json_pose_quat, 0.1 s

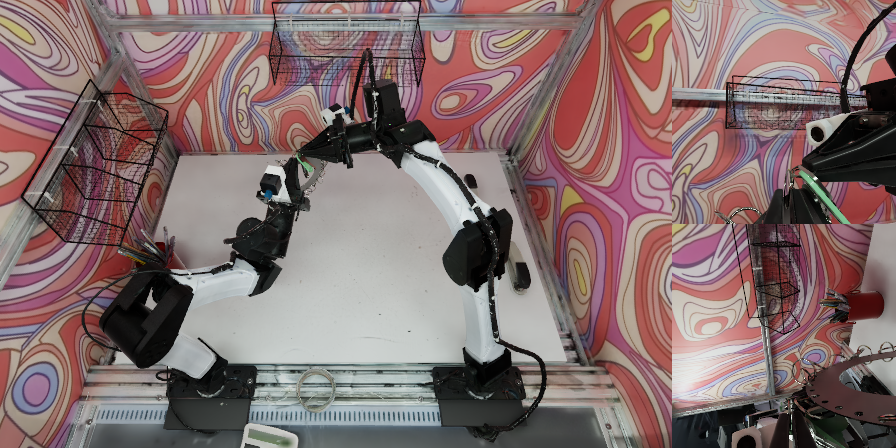R 387 76 372, -10 98 -19, -3 -20 -98, 2. L 365 107 353, 89 -20 41, -23 -97 1, 3. Camera -184 -1 937, 56 2 -83, 1 -100 -2
{"right": {"position": [0.387, 0.076, 0.372], "rotation": [0.633, -0.772, -0.019, 0.051], "gripper": 0.002}, "left": {"position": [0.365, 0.107, 0.353], "rotation": [0.100, 0.542, -0.057, 0.833], "gripper": 0.003}}

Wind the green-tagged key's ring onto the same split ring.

{"right": {"position": [0.386, 0.074, 0.368], "rotation": [0.598, -0.800, 0.017, 0.040], "gripper": 0.000}, "left": {"position": [0.361, 0.104, 0.350], "rotation": [0.100, 0.513, -0.072, 0.849], "gripper": 0.000}}
